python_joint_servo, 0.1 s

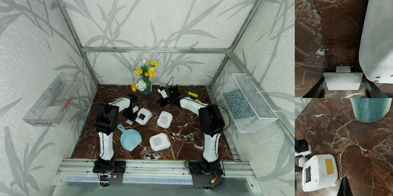R joints 24 118 84 -13 -28 4, 454 -18 108, 37 67 -65, 60 -70 -38, 0. L joints -16 116 78 -54 -1 11, 338 203 16, -5 1 -100, -47 -88 2, 59. Camera -131 60 892, 62 1 -78, 1 -100 0
right.servo_j([0.415, 2.060, 1.465, -0.219, -0.484, 0.071])
right.gripper.move(0.000)
left.servo_j([-0.273, 2.028, 1.364, -0.947, -0.013, 0.198])
left.gripper.move(0.059)

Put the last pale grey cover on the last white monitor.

left.servo_j([-0.273, 2.021, 1.364, -0.947, -0.014, 0.198])
left.gripper.move(0.047)
